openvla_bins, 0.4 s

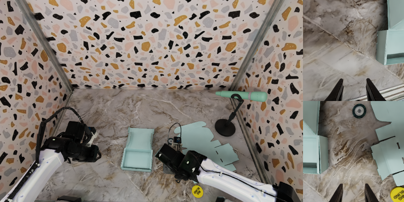R 95 288 730, -6 31 95, 99 12 3, 33. L -261 257 752, 26 45 85, 96 -8 -25, 33. Camera 859, -1 -65 -76

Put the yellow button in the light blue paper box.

158 150 119 106 130 122 95 110 127 130 127 115 111 94
